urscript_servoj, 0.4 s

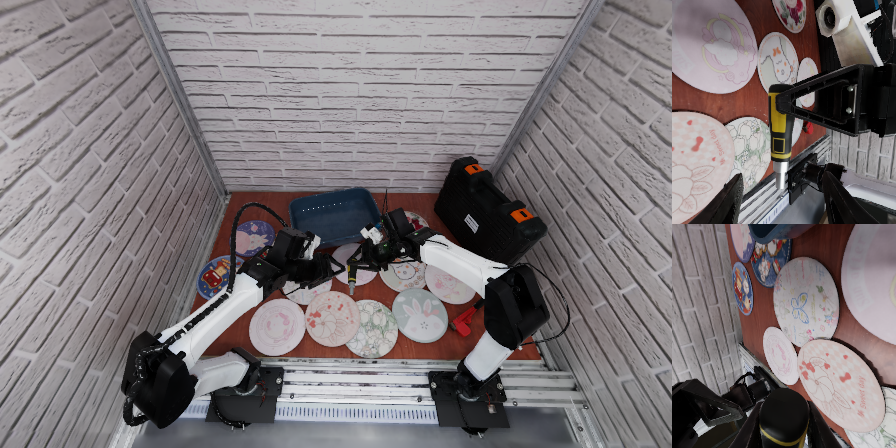R joints 31 98 73 -31 -43 43, 298 8 164, -1 78 -62, 1 -62 -78, 30. L joints -30 68 51 -27 31 -51, 243 67 205, 28 -76 -59, 1 -62 79, 58. Camera -127 59 886, 63 1 -78, 2 -100 1
servoj([0.5427, 1.7184, 1.2706, -0.5354, -0.7464, 0.7562]) # right
rq_move(176) # right
servoj([-0.5149, 1.1821, 0.8901, -0.4783, 0.5439, -0.8944]) # left
rq_move(100) # left

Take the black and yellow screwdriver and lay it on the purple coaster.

servoj([0.5400, 1.7225, 1.2829, -0.5412, -0.7437, 0.7509]) # right
rq_move(255) # right
rq_move(101) # left
